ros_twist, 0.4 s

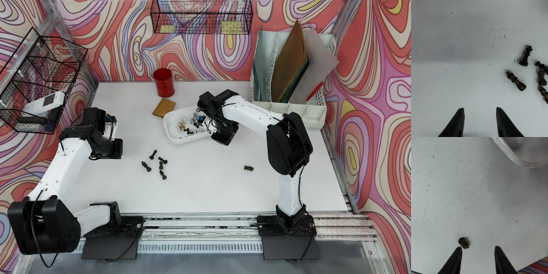R 302 -109 112, 12 -19 -97, 83 -52 21, 35. L 234 309 136, 33 0 -94, -1 -100 0, 38. Camera -196 -28 879, 56 1 -83, 0 -100 -1

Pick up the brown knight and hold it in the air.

right_twist: {linear: {x: -0.087, y: -0.102, z: -0.108}, angular: {x: -0.22, y: 0.43, z: 0.27}}
right_gripper: {position: 0.036}
left_twist: {linear: {x: 0.000, y: 0.000, z: 0.000}, angular: {x: 0.00, y: 0.00, z: 0.00}}
left_gripper: {position: 0.039}
